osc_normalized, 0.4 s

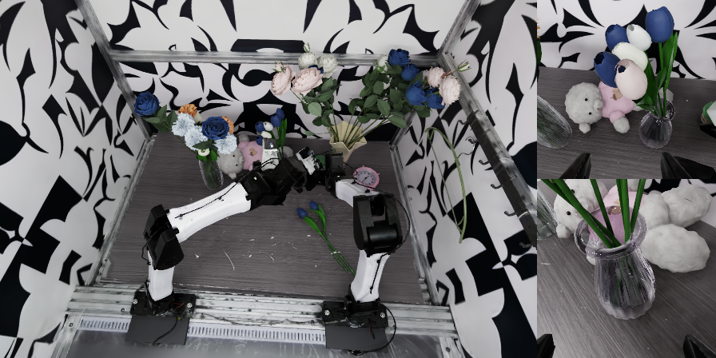R 470 -123 112, 49 68 -55, 76 -64 -11, 93. L 385 -11 285, 89 15 -43, 14 -99 -6, 49. Camera -164 -40 997, 56 3 -83, 5 -100 0

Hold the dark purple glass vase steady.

[0.000, 0.004, -0.006, 0.004, 0.004, 0.013, -1.00, 0.070, -0.135, 0.039, -0.237, -0.348, 0.301, -0.06]
